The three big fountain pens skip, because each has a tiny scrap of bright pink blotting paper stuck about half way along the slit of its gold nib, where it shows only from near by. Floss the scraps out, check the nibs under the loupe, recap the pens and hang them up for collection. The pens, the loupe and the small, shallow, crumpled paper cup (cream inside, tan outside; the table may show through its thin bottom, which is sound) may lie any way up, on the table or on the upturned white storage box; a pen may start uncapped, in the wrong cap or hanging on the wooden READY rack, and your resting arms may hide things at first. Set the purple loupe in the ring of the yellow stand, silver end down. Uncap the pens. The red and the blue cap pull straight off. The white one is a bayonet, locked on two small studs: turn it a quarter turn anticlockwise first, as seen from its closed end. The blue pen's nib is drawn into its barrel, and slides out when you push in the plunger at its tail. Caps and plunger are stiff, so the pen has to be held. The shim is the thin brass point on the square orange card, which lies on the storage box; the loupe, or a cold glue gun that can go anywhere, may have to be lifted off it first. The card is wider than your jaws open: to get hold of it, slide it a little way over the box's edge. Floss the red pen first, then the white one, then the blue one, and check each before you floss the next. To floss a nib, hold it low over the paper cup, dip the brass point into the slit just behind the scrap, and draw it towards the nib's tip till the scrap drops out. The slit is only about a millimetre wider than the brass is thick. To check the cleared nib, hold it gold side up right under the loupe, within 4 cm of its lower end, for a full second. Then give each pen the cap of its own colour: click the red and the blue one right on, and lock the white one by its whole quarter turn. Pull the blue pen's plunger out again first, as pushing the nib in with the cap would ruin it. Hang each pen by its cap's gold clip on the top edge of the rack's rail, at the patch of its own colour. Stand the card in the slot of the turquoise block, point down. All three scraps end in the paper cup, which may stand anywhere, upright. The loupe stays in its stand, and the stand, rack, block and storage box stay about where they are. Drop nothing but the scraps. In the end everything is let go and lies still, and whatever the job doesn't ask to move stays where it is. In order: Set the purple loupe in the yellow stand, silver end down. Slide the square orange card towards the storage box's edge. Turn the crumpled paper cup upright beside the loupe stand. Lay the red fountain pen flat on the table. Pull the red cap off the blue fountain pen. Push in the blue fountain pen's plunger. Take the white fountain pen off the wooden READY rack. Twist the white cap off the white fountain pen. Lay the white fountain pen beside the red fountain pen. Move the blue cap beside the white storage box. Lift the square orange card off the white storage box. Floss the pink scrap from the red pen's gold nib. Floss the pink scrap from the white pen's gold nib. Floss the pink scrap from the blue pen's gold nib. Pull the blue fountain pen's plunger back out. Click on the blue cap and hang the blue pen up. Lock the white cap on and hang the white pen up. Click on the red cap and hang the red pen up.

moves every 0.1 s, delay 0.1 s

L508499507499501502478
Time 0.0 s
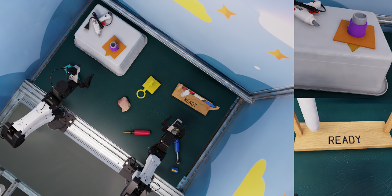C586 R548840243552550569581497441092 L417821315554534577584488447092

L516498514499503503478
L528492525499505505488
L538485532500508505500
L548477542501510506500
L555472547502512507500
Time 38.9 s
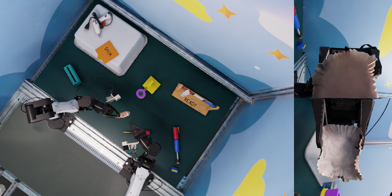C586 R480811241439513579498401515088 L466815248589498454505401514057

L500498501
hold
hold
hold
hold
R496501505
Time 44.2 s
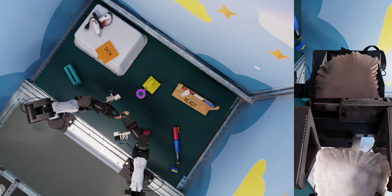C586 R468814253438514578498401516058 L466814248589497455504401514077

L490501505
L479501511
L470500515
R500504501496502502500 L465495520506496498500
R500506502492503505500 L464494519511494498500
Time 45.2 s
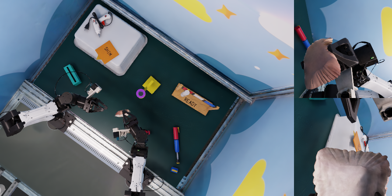C586 R469820256445528579514410542058 L446807260596505473499402479077

R503546508445528523500 L472528538547484533500
R503547505445531520500 L468529537548490538500
R504546504446533517500 L463529535548495542500
R505545502449535514500 L460526533547502545500
R506545500450536510500 L458523532547508547500
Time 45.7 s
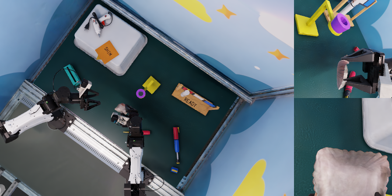C586 R469835262458562566551455574058 L438808274591541505533436431077

R505544498453538506500 L459522529541512547500
R505542497455538503500 L460522525536515546500
R505540495459538499500 L467518517525513536500
R506539494462537495500 L473513510516510526500
R506537491470530494500 L481508505509506515500
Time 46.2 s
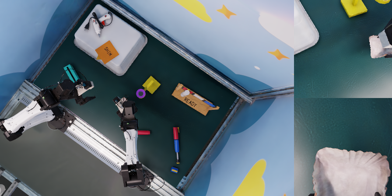C586 R469850266478589539581495558058 L427812284565573521539491408077

R506535488478522495500 L488504503505503509500
R506531486486514497500 L493502503502501505500
R504526490491509498500 L495500503501500503500
R501519494495505499500 L496499502
R500517495497503500500 L497498502
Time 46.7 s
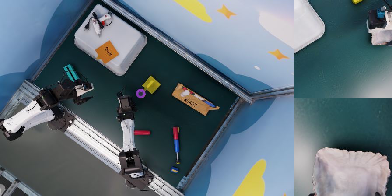C586 R471861265489597524592500540058 L424814284559577522535500406077

R499513494497502500500 L498498502
R498510494497501500500 L499498502
R498508495497501500526
R498508494497501501526
R498508494497501501516
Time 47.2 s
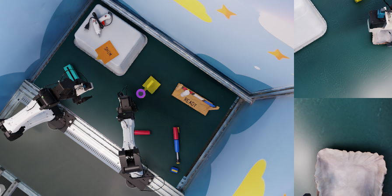C586 R471863265490597524592500539075 L423813285558578523536501407077

R498508493497500500500
R499507494497500500500
R499504495
R499502497
R500501498
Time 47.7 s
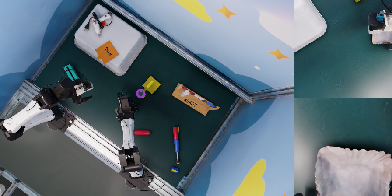C586 R471865264490597522592501538083 L423813285558578523536501407077

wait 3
R501499500
R503499500
R504491500
R505483501
R505471501
R505458503502498500500
R509449493502489498495
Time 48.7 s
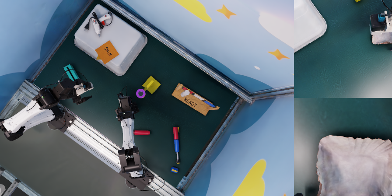C586 R471864261491598518592502538083 L423813285558578523536501407077

R512445482502480495495
R518449463499466491492
R522455450497455489492
R526471440495447487492
R529487433492443487492
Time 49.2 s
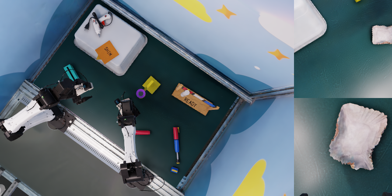C586 R475848252493599515576496564072 L423813285558578523536501407077

R528504432490442488492
R527513435490441490492
R522512448492449493492
R517507462495458495495
R510499482499472498500
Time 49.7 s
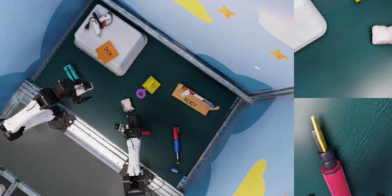C586 R485852228500600499523501597058 L423813285558578523536501407077

R507496492501483499500
R505494498502491499500
R504494499501495499500
R503494498501497499500
R503494498
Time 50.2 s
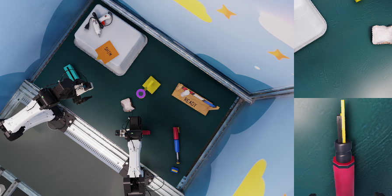C586 R486853225501600498505502600057 L423813285558578523536501407077

R502494498
R502496498
R501498498
hold
hold
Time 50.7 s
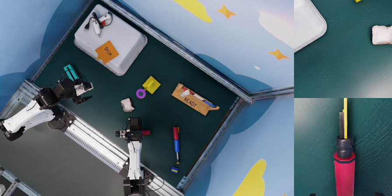C586 R487852225502600498503502600057 L423813285558578523536501407077

hold
hold
hold
R505503502
R509507502
R518514501501499501500
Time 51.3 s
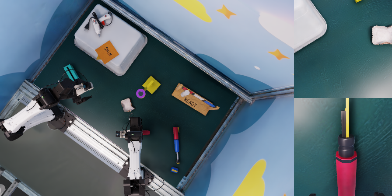C586 R488852225502600498504502600057 L423813285558578523536501407077

R524522501
R523531499500497500500
R517535501500496500500
R508534502500495500500
R503531504501496500500
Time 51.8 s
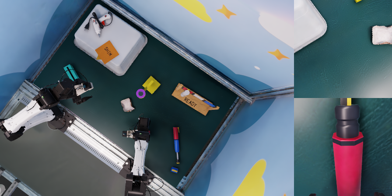C586 R497861224502600497504503600057 L423813285558578523536501407077

R501523505502497500500
R500517504
R500511502
R499508500
R499508498
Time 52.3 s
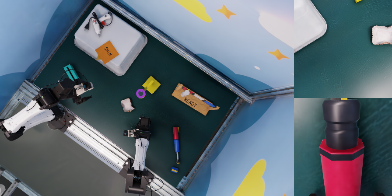C586 R497865226502600500502500600057 L423813285558578523536501407077

R499507497
R499508496
R499506496
R499504498499500501460
R499502499499500501460
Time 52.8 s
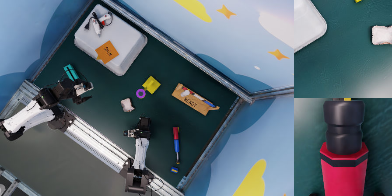C586 R497866225502600500502500600048 L423813285558578523536501407077

R499502497498500501462
R499502496498500501475
R499502496498500501475
R499502496498500501475
R499502496
R499502496
R499502496
R499502496
R499502496
R499502496
R499502496
R499502496
R499502497
R499502496
R499502496
R499502496
R499502496
R499495496 L507501491493500499495
R499488496 L514502483487501499495
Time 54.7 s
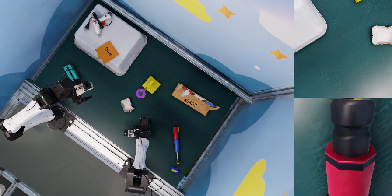C586 R497866226501600501502499600026 L423813285558578523536500407077

R497477499500499500490 L524503470477501497492
R496465503502499500490 L531505458470502497492
R487451522514494500490 L539506445460503496492
R478441539525491501490 L545505438453502494492
R466438551535486503490 L548506439455501494492
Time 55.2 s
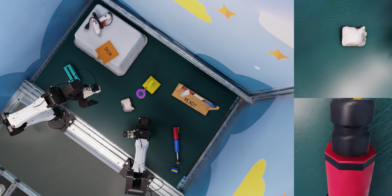C586 R495858227501600503498497600026 L436816271560579492532466412063

R460439558540483504490 L548507443459501494492
R457439565544481506490 L537511457471500496495
R455436571547480506490 L527514471481499498500
R457437569546482507490 L515508484489498499500
R460437564544483507490 L508505491494499499500
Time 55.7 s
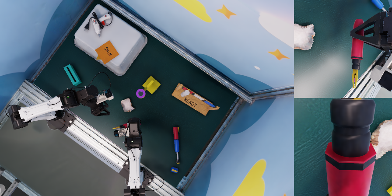C586 R481844242492592538479461590026 L450819257564569467529438427055

R466442555539485507490 L502505495496499500500
R471445547535487506490 L499508495497500501500
R478453535527491505490 L497509494497501502500
R484461525521494504490 L496509494498501503500
R489467518516497503490 L497507495498501502500
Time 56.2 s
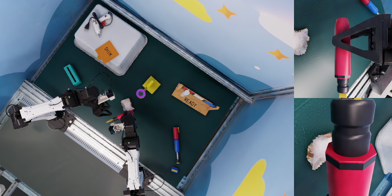C586 R472834256480577561470436571026 L451819256566567466529435429055

R491471514514498503490 L498504497
R492472512513498503490 L498503499
R492473511512498503490
R493474510511498502490
R495479508509499502490
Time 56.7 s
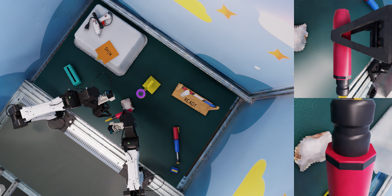C586 R471831258478572565469431566026 L451820255565567465529435430055

R498486506506500501490
R500493504
R500497502
R500498501
hold
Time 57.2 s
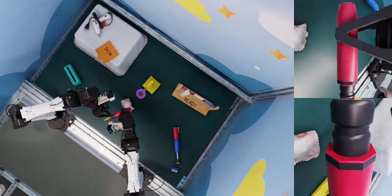C586 R469827260477568570469427561026 L451820255565567465529435430055

hold
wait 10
L502501499
L503501498501501501500
L508503496
L512504494501502500500
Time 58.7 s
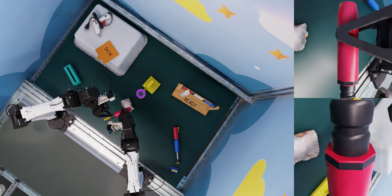C586 R470827260477568570470427561026 L451821254564568464530435430055

L518507493
L523507494
L525508494502499498500
L523509495502498498500
L519506499502497497500
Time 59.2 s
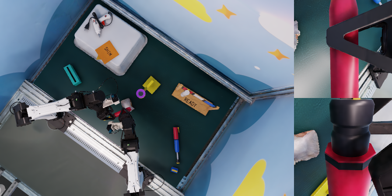C586 R470827260477568570470427561026 L456825250561569461528435429055

L515502501502497497500
L510500503502497497500
L508499503502498498500
L506500502
L505500502
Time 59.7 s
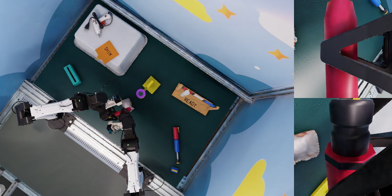C586 R470827260477568570470427561026 L459827249563568462527435429055

L505500502
L504500502
L503499501500498500460
L502499501500499500460
L501499500500500500463
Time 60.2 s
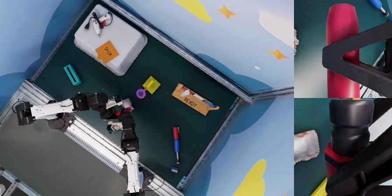C586 R470827260477568570470427561026 L460827250563568464528436428032

L501499500500500500475
L501499500500500500475
L501499500500500500475
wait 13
R500500500500499500522
R500500500500499500522
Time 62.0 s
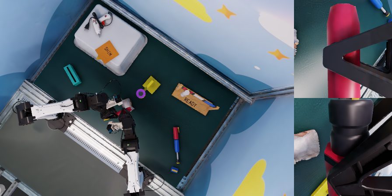C586 R470827260477568570470427561026 L460827250563569464529436429026

R500500500500499500519
hold
hold
hold
hold
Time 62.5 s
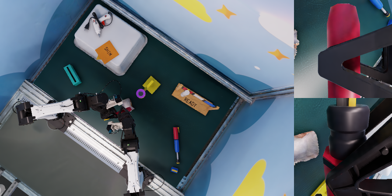C586 R469826260476567570469427561046 L460827250563569464529437428026

hold
R502497496
R503493492
R508485482
R512479474 L500500499500501499490
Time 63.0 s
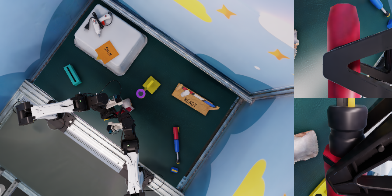C586 R469825259476567570469426560046 L460827250563569464529437428026

R526482467496505501510 L499510494507507500490
R535488462493508503510 L498520490514513501490
R548504456484519507505 L497536483525523502490
R554515452478529511500 L496548480533530503490
R557521449473538517500 L494554480539535504490
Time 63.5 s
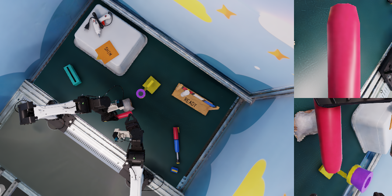C586 R484815248484567573480426564056 L460832245558573464518446418026

R559525446471545521500 L492556482542539504490
R555524448473545522500 L493549487539538503490
R548523450476543522500 L494544491536536502490
R548523449477545524500 L495540496530531501490
R551524447477548527500 L496539498526526501490
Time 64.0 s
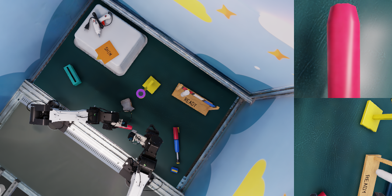C586 R509819231504582557534445576056 L458852236539589475476484404026

R553523446479551529500 L497535502518517501490
R550522447481551531500 L499531504512510500490
R546522448484551531500 L498525506507505500490
R544522450486550532500 L496523505505503500490
R535532457489541527500 L494519504504502501490
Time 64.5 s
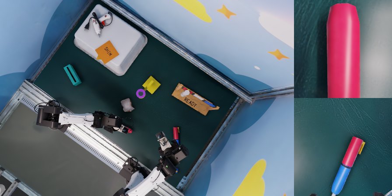C586 R537825212509594534589477540056 L458862235535592482459498409026

R527541464491533523500 L494515504504501502490
R515556474494519517500 L493512504503501502490
R510567481497510511500 L492511503503501503490
R504563486498505508500 L491511503503501503490
R504551491499502505500 L491511503503501503490
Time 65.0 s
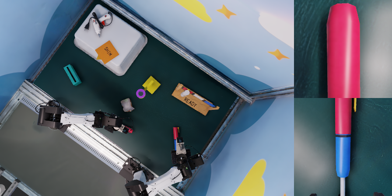C586 R549845199498597524600500506056 L459864235537591483458500409026

R503529497 L491511503503501503490
R499518498 L491510503503501503490
R493512497500499504500 L494507502502500502524
R489512496499499506500 L497503501501500501524
R486512495499500507500 L497502501501500501521
